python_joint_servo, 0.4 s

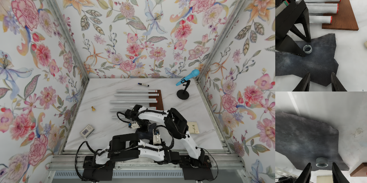R joints 59 131 103 -80 8 -21, 207 -8 24, -5 -34 -94, 99 -14 0, 36. L joints -90 122 78 -51 -53 -97, 139 -53 39, 81 7 -59, 8 -100 -1, 37. Camera -133 63 887, 63 0 -77, -1 -100 0
right.servo_j([1.031, 2.282, 1.794, -1.399, 0.139, -0.368])
right.gripper.move(0.036)
left.servo_j([-1.567, 2.125, 1.355, -0.894, -0.931, -1.691])
left.gripper.move(0.037)

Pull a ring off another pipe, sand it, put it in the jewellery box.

right.servo_j([1.028, 2.285, 1.786, -1.387, 0.137, -0.368])
right.gripper.move(0.037)
